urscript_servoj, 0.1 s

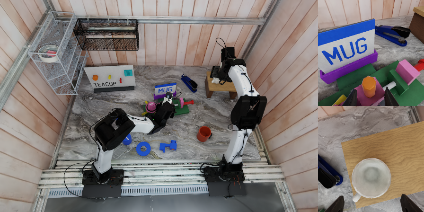R joints -1 118 112 -54 8 14, 510 -342 179, 48 -15 -86, -31 -95 0, 76. L joints -51 111 56 30 -30 -13, 380 -39 104, 88 -31 -37, -34 -94 -1, 36. Camera -180 50 950, 54 -3 -84, -3 -100 2
servoj([-0.0239, 2.0517, 1.9574, -0.9480, 0.1409, 0.2443]) # right
rq_move(50) # right
servoj([-0.8945, 1.9434, 0.9816, 0.5219, -0.5157, -0.2261]) # left
rq_move(158) # left

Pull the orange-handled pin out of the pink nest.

servoj([-0.0239, 2.0517, 1.9574, -0.9492, 0.1409, 0.2443]) # right
rq_move(47) # right
servoj([-0.8822, 1.9528, 0.9989, 0.5273, -0.4997, -0.2252]) # left
rq_move(161) # left
